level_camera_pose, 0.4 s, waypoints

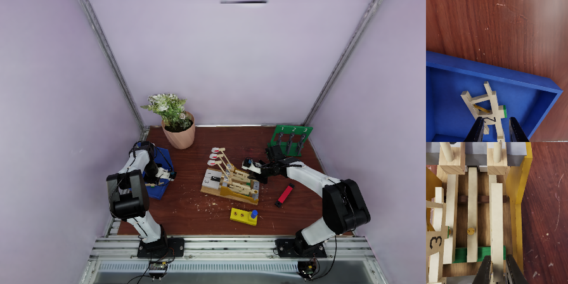R 185 794 435, -59 78 21, 26 -6 96, 14. L -304 815 422, 0 100 -1, -11 -1 -99, 24. Camera 884, -1 77 64, 100 1 0
R546698359441578521526494596014 L424704355500600499489499401024

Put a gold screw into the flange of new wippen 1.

R546698359442579520526494596021 L424704355499600499489499401024
